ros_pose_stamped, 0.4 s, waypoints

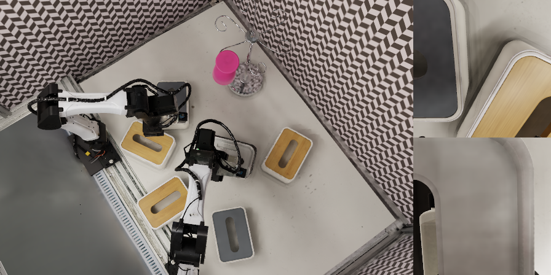R 318 -47 97, 37 -18 -91, -74 -64 -18, 50. L 215 200 123, 11 -6 -99, -55 -84 -1, 68. Camera 139 -219 1380, 15 22 -96, 83 -56 0
right_pose: {position: {x: 0.3179, y: -0.0470, z: 0.0973}, orientation: {x: 0.882, y: -0.422, z: 0.212, w: 0.000}}
right_gripper: {position: 0.0502}
left_pose: {position: {x: 0.2151, y: 0.2000, z: 0.1229}, orientation: {x: 0.956, y: -0.286, z: 0.061, w: 0.011}}
left_gripper: {position: 0.0676}

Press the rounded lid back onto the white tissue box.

right_pose: {position: {x: 0.3315, y: -0.0487, z: 0.1035}, orientation: {x: 0.875, y: -0.423, z: 0.232, w: -0.024}}
right_gripper: {position: 0.0471}
left_pose: {position: {x: 0.2151, y: 0.2000, z: 0.1228}, orientation: {x: 0.956, y: -0.286, z: 0.061, w: 0.011}}
left_gripper: {position: 0.0677}
